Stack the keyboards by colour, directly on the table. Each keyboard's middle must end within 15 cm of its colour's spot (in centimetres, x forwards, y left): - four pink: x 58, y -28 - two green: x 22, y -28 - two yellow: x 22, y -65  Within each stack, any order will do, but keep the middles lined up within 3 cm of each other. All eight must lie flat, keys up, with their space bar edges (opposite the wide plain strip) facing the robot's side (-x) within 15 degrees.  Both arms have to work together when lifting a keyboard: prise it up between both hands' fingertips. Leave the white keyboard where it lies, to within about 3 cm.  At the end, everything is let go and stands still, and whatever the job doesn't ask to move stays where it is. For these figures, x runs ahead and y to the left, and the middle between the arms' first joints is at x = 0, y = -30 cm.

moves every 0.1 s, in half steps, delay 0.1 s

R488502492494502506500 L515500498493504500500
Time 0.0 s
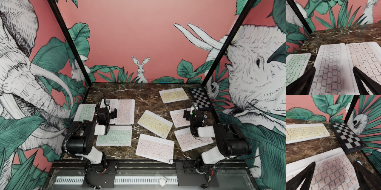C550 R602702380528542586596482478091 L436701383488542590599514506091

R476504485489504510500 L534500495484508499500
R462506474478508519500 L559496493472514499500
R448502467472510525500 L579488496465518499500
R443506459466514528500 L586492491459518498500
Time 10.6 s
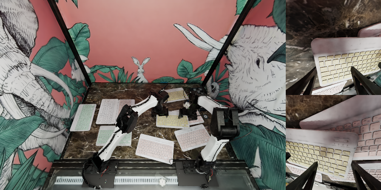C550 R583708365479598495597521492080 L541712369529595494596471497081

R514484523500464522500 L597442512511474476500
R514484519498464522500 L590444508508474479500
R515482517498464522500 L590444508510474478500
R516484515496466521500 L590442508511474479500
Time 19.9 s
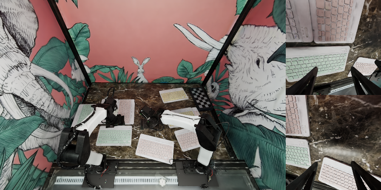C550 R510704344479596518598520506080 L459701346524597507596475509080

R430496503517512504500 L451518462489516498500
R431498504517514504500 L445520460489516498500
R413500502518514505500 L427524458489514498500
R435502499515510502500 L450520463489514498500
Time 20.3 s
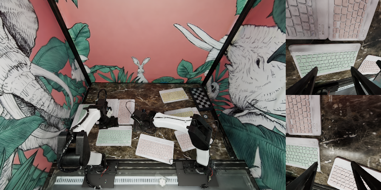C550 R498705342479595522598521504080 L449702343523597506597477508080

R440504497515510502500 L456522465489516498500
R446502503515512502500 L458524466491516499500
R439502506515512502500 L452528464489512498500
R445506501513510501500 L458528466489512498500
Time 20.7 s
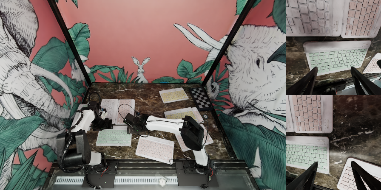C550 R488706339479594526598522502080 L439704341522597505597478505080

R465504503512508500500 L477522473490512496500
R476504508513508499500 L485526476489512495500
R479504510512508500500 L491530477489510495500
R475506510512506500500 L489532476489508495500
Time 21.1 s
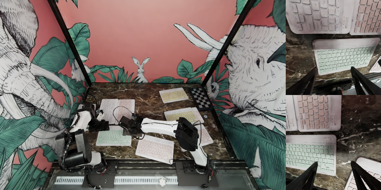C550 R483708337479594527598521501080 L434705339520598505598479503080

R477506507512504500500 L490532479488506492500
R476506508512504500500 L490530482490506494500
R477504509512504500500 L492530483490506494500
R476504508511504502500 L495530482490506494500
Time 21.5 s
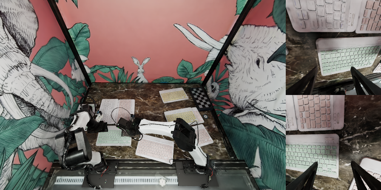C550 R481710336480594528598521500080 L431707338520598505598480502080

R480502509511504502500 L496528483490506494500
R485500509511504502500 L501524484490504494500
R488498511511504502500 L505520484490504494500
R487496513511504502500 L505520484488504492500
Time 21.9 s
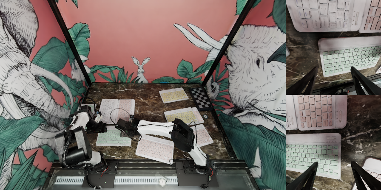C550 R479711336480594529598521500080 L430709338520598505598480501080

R487496513511504502500 L506518483488504492500
R487496513511504502500 L508518484488504492500
R491498511509502501500 L507514485490502494500
R493498507506502502500 L506508490494502494500
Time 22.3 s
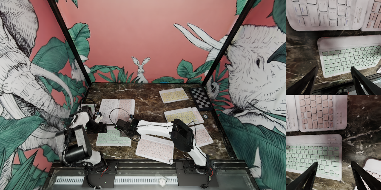C550 R479711337481593531598521499080 L430710337521598502598479500080

R493496507 L505504492
R495496504 L506500494
R496498502 L507500497
L506498499
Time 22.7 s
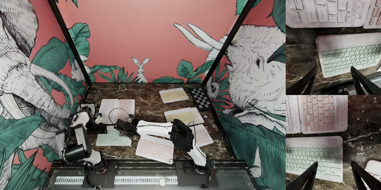C550 R478710338480592534598521499080 L430711336522598500598478500080

hold
hold
hold
hold
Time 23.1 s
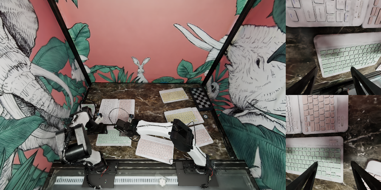C550 R478710338480592534598522499080 L430711336523597500597477500080

hold
R489506498499496502500 L492508505502498501500
R478510498501494503500 L487514506503496502500
R479520499 L487522506
R487526499501496503500 L490526508
R492518497 L494518510
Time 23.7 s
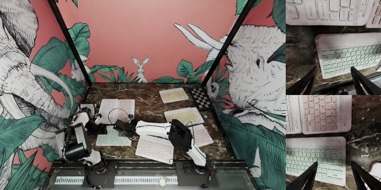C550 R476712338479592534597522499080 L430713335523597499597477502080

R498520496 L494518510
R503526495 L495516508
R507532493499498494500 L497518505
R507532493497498493500 L498518503502500501500
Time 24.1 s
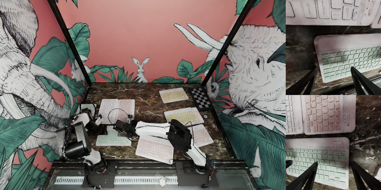C550 R474713339477591535597525499080 L430716335523597500597477502080

R507530493497498493500 L498516503
R502522494497498493500 L502514504
R496514495 L507514504
R497512493 L507514504
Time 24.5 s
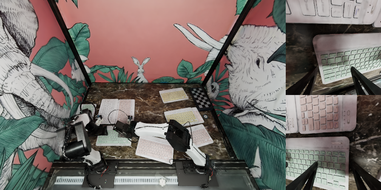C550 R474716338478591534597523499080 L430716335523597500597477502080

R502514494 L505514503
R505514492 L505514503
R505514492 L506514502
R505514492 L505514503
R505514492 L505514503
R505512492 L506514502
R505512492 L505514503
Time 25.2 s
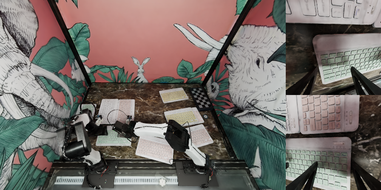C550 R474716339479591535597523500080 L430716335523597500597477503080

R504512493 L505514503
R504512493 L506514502
R504512493 L506514502
R504512493 L506514502
R504512493 L506514502
R504510493 L505514503
R503510495 L506514502
R503510495 L506514502
R503510495 L505514503
R503510495 L506514502
R503510495 L506514502
R503510495 L505514503
R503510495 L506514502
R503510495 L506514502
R503510495 L506514502
R493506496499498502500 L511508502500502500500
R483502494498498506500 L514502500499502497500
R475502494497498508500 L522502500499502494500
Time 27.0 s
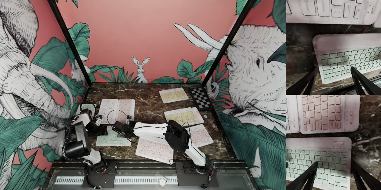C550 R473716338479591535598522500080 L430716335523597500597477502080

R467502493498498511500 L526502500500500493500
R459488493499498516500 L530494498499500490500
R451472495499496521500 L528484497500498488500
R449456494498496522500 L530472493499498487500
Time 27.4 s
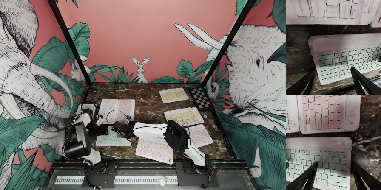C550 R473716338480591535598521501080 L431716335523597499597477501080

R447442490498496522500 L535460489497498486500
R442438482496490521500 L533442478495498482500
R439434477494486520500 L530430472493498481500
R422420481497482527500 L517432473496496483500
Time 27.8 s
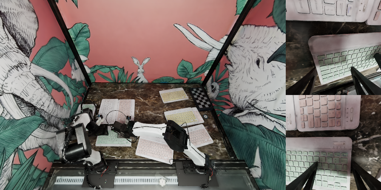C550 R474716337483593532598518501080 L432713334524597498597476502080

R407406486500480533500 L504438474500494486500
R391404492505476541500 L497460475501492484500
R381408497507476545500 L493476474501490484500
R385416495508474543500 L492488476499490483500
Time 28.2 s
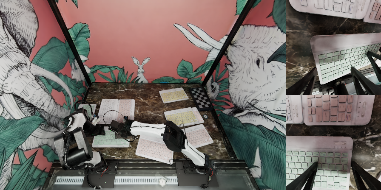C550 R469714335480595526598519506080 L428707330525597499597475508080

R390416494507474540500 L491490477498490485500
R394412492507474540500 L492490479498490485500
R394410492507476540500 L490492479498490485500
R391408492505476541500 L487490480500488486500
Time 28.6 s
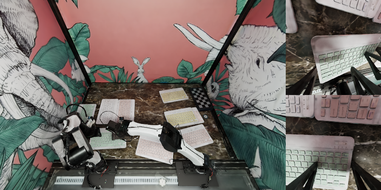C550 R463716333476595522597521515080 L422707327526596501595474516080

R389408491505474541500 L484488480500488486500
R392410488505474541500 L484488480501488487500
R394412484503474540500 L484488480501488487500
R400414481501474539500 L486488481501488487500
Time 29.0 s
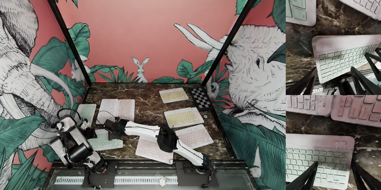C550 R456716333472594518594524522080 L415707324527596503593473525080

R403418481501476536500 L485488483501488487500
R415418481501478536500 L491488487502490489500
R423418487503482535500 L496488491502492489500
R431416489505486537500 L503488495503494492500
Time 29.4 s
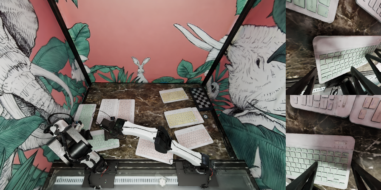C550 R449715332467593514592528528080 L409707321527596506591473532080

R430412498509490539500 L503488499503496492500
R418384502512492548500 L502494504503496495500
R406358509516494557500 L499500509505498496500
R408360510516494557500 L501498510
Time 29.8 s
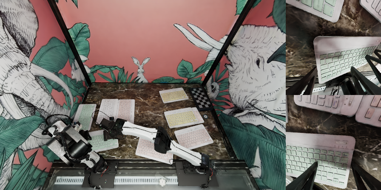C550 R448715332465593513591530530080 L407708320526596508590473534080

R414366509515494555500 L507498507503500495500
R420370506514494552500 L514494504503500492500
R426370505514494549500 L518492502501500491500
R429366504513494546500 L521492501502500489500
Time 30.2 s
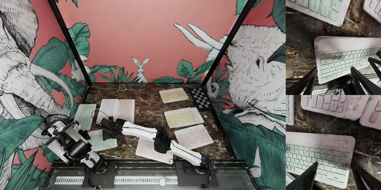C550 R446715333462591514589533531080 L405708321523597509591475534080

R429364504513494546500 L521492501502500489500
R429364504513494546500 L521492501502500489500
R426368505514494549500 L519494503501500491500
R419394508512496548500 L519514503501500491500
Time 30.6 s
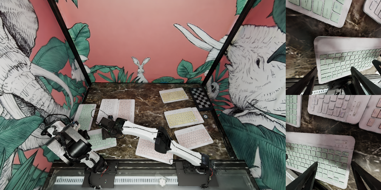C550 R445711333460590515589534531080 L404708321522597510591476534080

R410408511513498551500 L516532505502500494500
R425436514511498543500 L516542501500500493500
R449472513509500530500 L516544494496500495500
R500516522505506503500 L490534496498500506500
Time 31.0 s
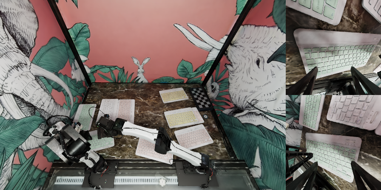C550 R436706331447583515582546535080 L408711321529595510589469534080

R524520537504510493500 L474526500500500514500
R523494546508512495500 L468522501499500516500
R527500543507512493500 L468520501498500518500
R528502542507510493500 L469520500498502518500
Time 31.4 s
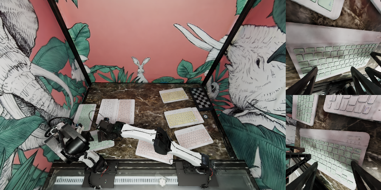C550 R436712330448585513582545536080 L410714320531595509588468534080

R534506543506512490500 L465518499498502518500
R540510545506512487500 L461518499497500519500
R543512544507512485500 L459518498497502519500
R548516545505512484500 L456518498499500521500
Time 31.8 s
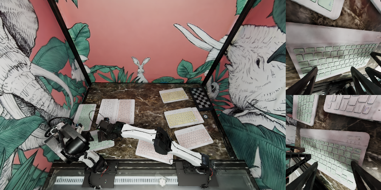C550 R436712330448584514582545536080 L410714320531595509588468534080

R552520545506512483500 L453518496498500522500
R557522548506514480500 L450516497498500522500
R555522547506514480500 L450516497498502522500
R553522548506514480500 L450518497497502524500
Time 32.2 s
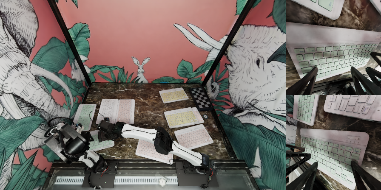C550 R437712330447584514581545536080 L409714320531595509588468534080

R553522548504514479500 L450518497497500524500
R554522549504514479500 L450518497495500523500
R553522548506514480500 L452518498495500523500
R550520548506514480500 L452518498497500524500
R549520546505514482500 L453516499498500522500
